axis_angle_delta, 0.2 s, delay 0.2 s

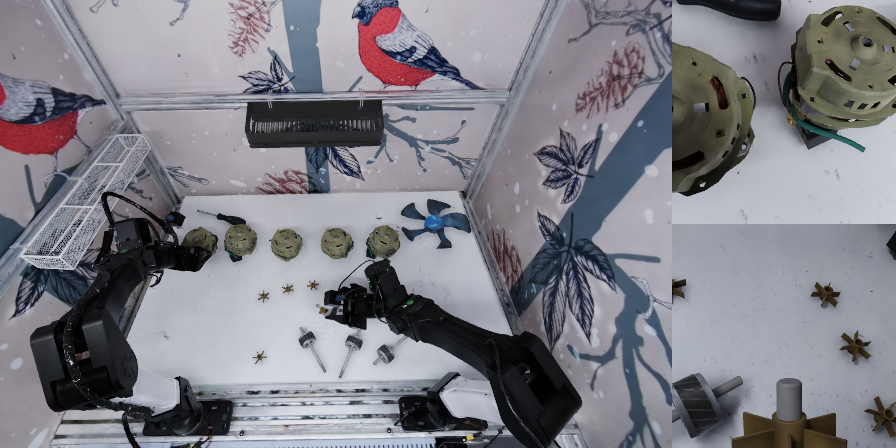R 220 -40 132, 20 82 -53, 97 -8 25, 44. L 385 349 157, 64 -26 -72, -26 -96 12, 91. Camera -121 -56 880, 64 0 -77, -2 -100 -1

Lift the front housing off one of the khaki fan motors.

right position: 0.0 0.0 0.0; rotation: -0.48 -0.45 -0.75 0.1; gripper: 0.0
left position: 2.7 3.6 0.4; rotation: 0.52 -0.45 0.73 5.8; gripper: 9.3
